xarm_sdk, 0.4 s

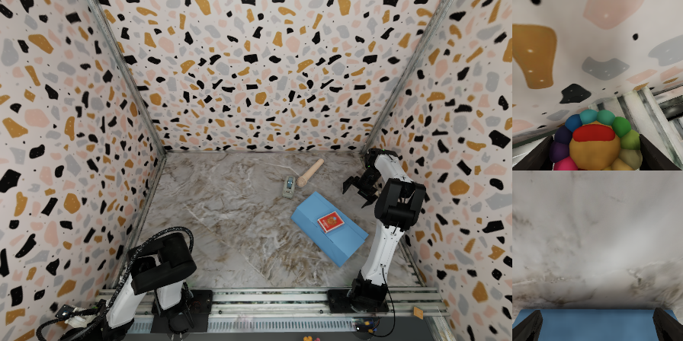R 387 -391 74, -13 16 -98, -76 -65 -1, 94. L -50 572 56, 23 73 -65, 95 -31 -1, 67. Camera -123 59 882, 64 -1 -77, -1 -100 1
right.set_servo_cartesian([386.9, -391.3, 73.9, -179.5, 11.7, -49.7])
right.set_gripper_position(845)
left.set_servo_cartesian([-50.1, 572.0, 55.5, -179.0, -49.8, 70.9])
left.set_gripper_position(605)

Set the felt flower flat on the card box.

right.set_servo_cartesian([387.0, -391.3, 74.0, -179.5, 11.7, -49.6])
right.set_gripper_position(850)
left.set_servo_cartesian([73.6, 536.7, 85.8, -181.0, -46.0, 59.3])
left.set_gripper_position(505)
